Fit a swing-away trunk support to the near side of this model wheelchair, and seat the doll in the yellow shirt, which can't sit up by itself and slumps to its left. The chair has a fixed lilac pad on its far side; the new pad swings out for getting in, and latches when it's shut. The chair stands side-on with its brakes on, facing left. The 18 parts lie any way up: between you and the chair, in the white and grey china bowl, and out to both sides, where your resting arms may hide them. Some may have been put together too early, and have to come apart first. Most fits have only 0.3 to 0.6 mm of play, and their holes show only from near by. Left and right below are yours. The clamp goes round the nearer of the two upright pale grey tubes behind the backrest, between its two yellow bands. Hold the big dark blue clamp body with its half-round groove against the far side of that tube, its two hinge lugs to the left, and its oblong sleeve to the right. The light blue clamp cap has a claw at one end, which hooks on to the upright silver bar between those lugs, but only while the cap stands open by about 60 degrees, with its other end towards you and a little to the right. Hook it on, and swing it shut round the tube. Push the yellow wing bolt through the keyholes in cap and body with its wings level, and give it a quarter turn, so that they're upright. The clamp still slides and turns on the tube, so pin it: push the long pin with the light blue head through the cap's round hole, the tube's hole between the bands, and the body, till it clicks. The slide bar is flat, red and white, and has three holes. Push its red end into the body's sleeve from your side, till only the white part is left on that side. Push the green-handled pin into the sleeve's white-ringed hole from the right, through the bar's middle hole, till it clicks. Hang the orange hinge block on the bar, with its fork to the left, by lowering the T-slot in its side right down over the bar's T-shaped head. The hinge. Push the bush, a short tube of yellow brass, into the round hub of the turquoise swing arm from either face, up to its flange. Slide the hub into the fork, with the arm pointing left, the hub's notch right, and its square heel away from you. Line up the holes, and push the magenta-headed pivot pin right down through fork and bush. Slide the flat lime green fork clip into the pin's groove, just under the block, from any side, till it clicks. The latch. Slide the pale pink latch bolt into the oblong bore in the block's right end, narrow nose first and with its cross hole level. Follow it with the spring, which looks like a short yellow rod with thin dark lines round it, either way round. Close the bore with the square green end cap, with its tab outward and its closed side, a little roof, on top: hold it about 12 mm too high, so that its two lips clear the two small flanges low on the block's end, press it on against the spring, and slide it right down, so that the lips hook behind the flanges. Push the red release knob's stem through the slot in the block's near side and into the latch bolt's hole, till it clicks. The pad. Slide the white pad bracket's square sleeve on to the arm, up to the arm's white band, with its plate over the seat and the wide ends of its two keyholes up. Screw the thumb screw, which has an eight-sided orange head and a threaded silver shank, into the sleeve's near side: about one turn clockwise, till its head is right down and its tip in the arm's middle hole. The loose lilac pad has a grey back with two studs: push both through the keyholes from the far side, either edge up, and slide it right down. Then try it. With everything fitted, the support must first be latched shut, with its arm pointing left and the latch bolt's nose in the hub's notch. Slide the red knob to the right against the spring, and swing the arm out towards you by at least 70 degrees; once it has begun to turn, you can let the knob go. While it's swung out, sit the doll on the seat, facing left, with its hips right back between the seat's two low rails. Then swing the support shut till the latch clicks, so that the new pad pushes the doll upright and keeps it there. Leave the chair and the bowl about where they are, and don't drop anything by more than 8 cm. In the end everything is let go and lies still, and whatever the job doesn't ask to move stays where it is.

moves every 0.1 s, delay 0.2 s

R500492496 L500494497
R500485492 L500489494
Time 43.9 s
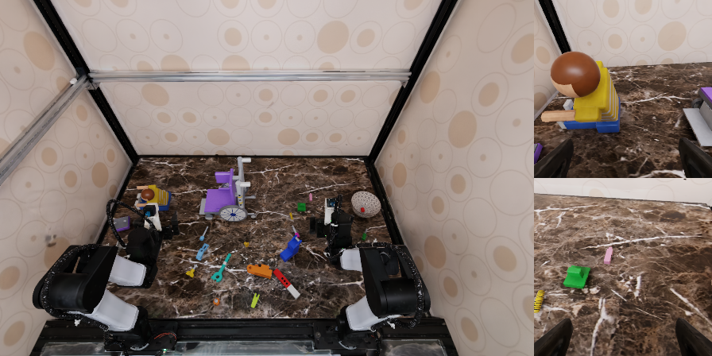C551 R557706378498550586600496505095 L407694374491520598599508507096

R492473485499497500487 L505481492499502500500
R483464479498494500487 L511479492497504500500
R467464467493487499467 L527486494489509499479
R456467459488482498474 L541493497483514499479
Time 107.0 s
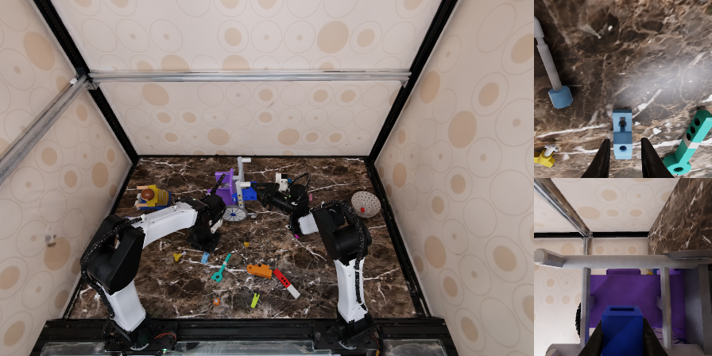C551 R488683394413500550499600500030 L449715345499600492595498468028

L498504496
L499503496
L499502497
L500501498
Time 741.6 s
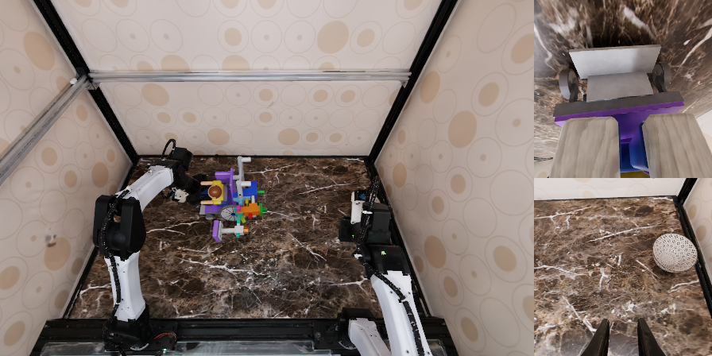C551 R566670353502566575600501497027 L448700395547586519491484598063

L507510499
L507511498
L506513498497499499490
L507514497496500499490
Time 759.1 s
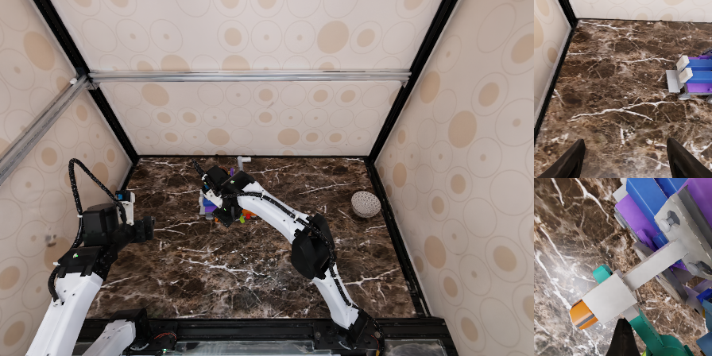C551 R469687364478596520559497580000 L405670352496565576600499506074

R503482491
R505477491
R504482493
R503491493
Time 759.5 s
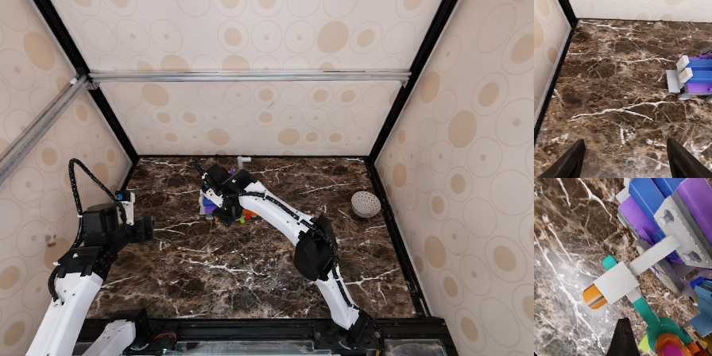C551 R469681362477595520559497581000 L405670352496565576600499506074

R502500493
R500503495
R499503496
R498503497
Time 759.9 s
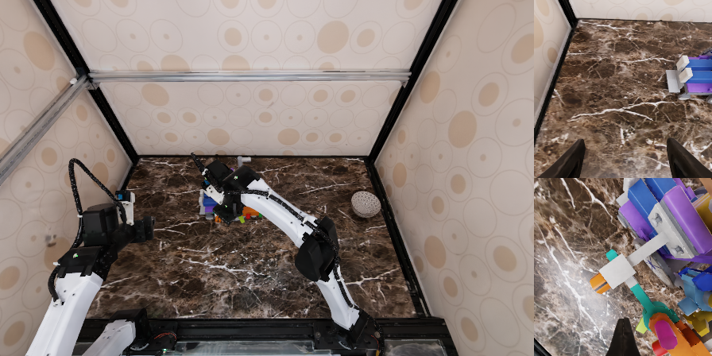C551 R470678361478595520559497581000 L405670352496565576600499506074

R498502497
R499502499
R500502500
R500502500
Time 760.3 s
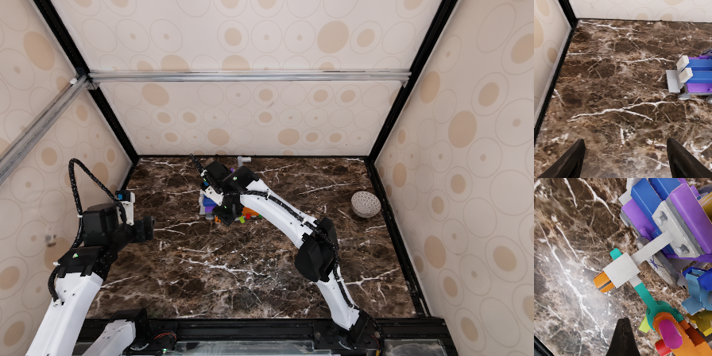C551 R470678360478595520559497581000 L405670352496565576600499506074

R500502501
R500502501
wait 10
R500502500
hold
hold
R506491500500501500509
R512480500500502501509
R531469506503506504537
R547462511505510506531
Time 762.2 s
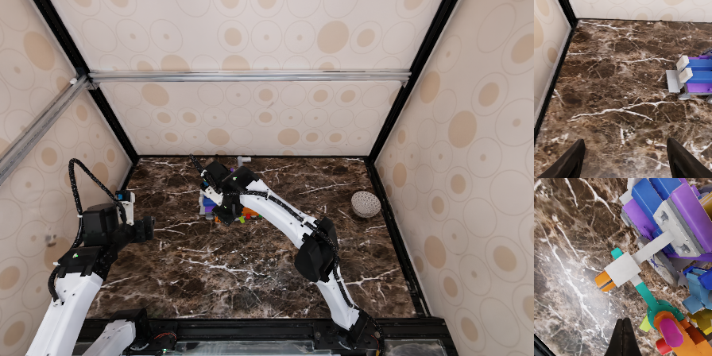C551 R470677360478595520559497581007 L405670352496565576600499506074

R568457512509515509540
R575451513513517513537
R577459507515518515525
R574467505517519515507
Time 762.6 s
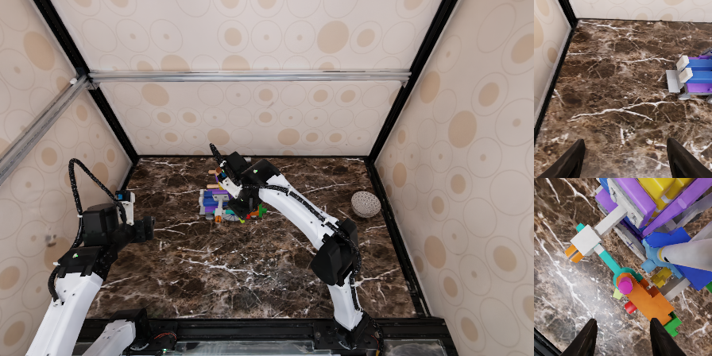C551 R490668363477594526569497572067 L405670352496565576600499506074

R573481501517520514500
R573488500518521513500
R574495498518522512500
R574498497519524511500
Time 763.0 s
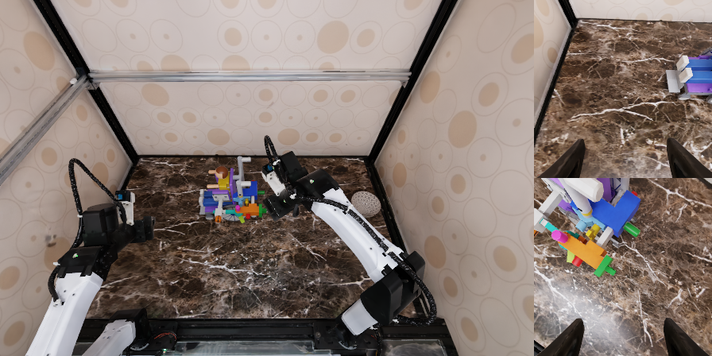C551 R514662361475587542582496557074 L405670352496565576600499506074

R570502496519524510500
R567505496518524508500
R559506497516523507500
R553506498515521505500
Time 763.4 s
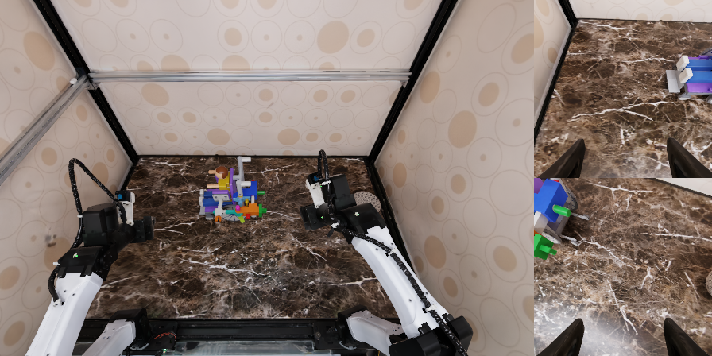C551 R544666356485577561596497528074 L405670352496565576600499506074

R543505498513518504500
R537504497511516504500
R527502499510512503500
R521501499509510502500
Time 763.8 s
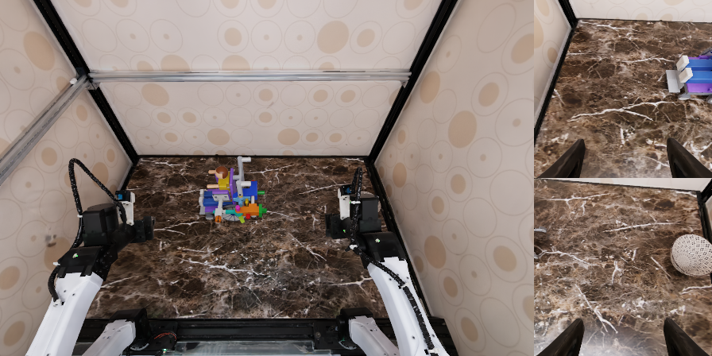C551 R561670353498571570600498505074 L405670352496565576600499506074

R510499501507505502500
R504497503506502501500
R501496504505501501500
R500497504505500501500
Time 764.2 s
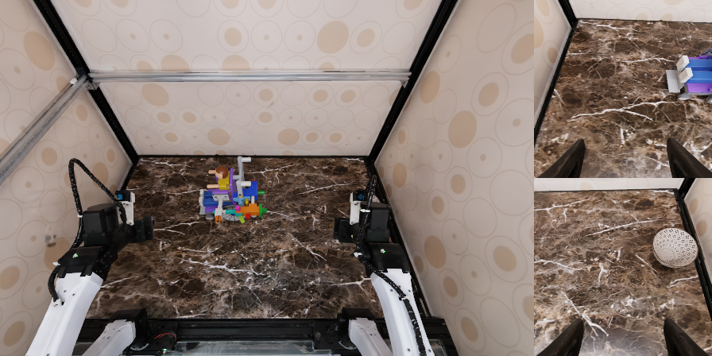C551 R565671352503569573600499497074 L405670352496565576600499506074

R500498503505500501500
R500498503504500501500
R500498502504500501500
R500497502
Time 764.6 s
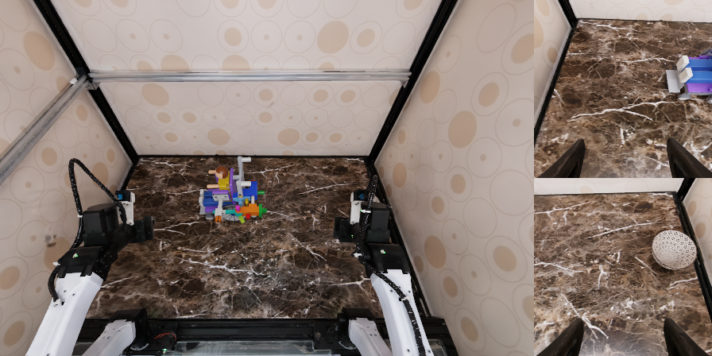C551 R566671352503567574600499497074 L405670352496565576600499506074

hold
hold
hold
hold
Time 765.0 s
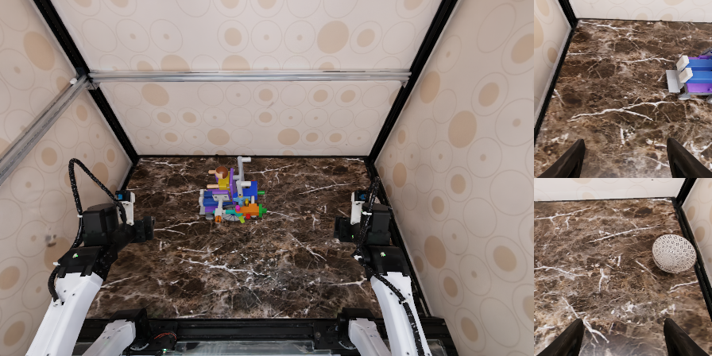C551 R566670353502565576600500497074 L405670352496565576600499506074

hold
hold
hold
hold
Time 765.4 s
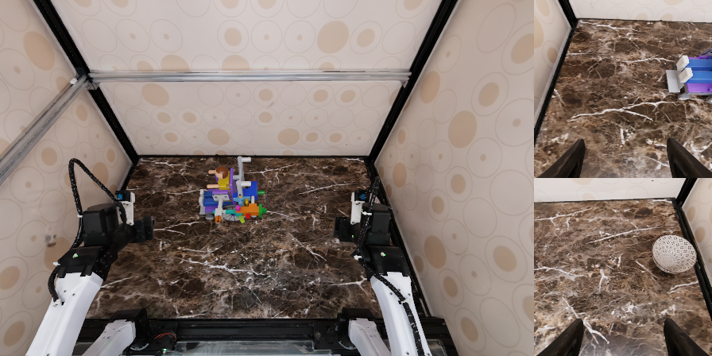C551 R566670353502565576600500497074 L405670352496565576600499506074

hold
hold
hold
hold
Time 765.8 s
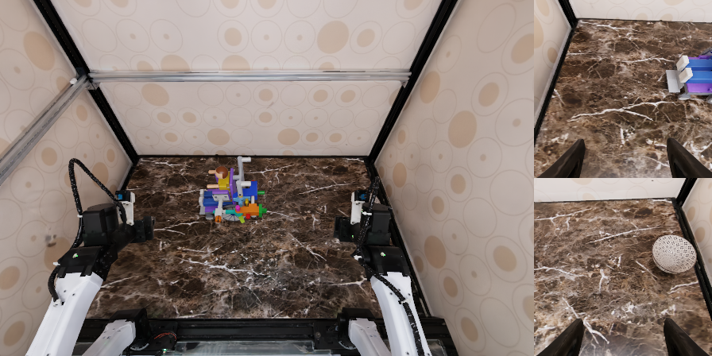C551 R566670353502565576600500497074 L405670352496565576600499506074

hold
hold
hold
hold
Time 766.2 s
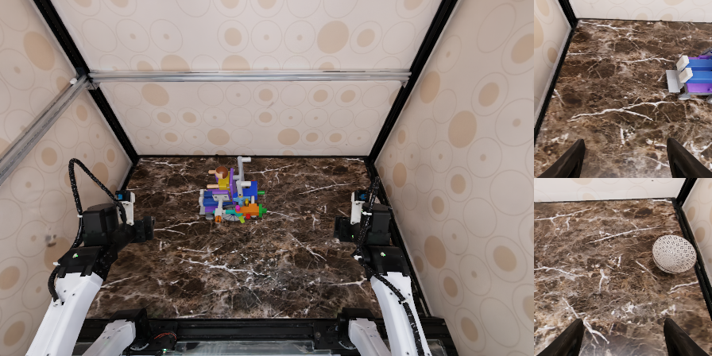C551 R566670353502565576600500497074 L405670352496565576600499506074

done
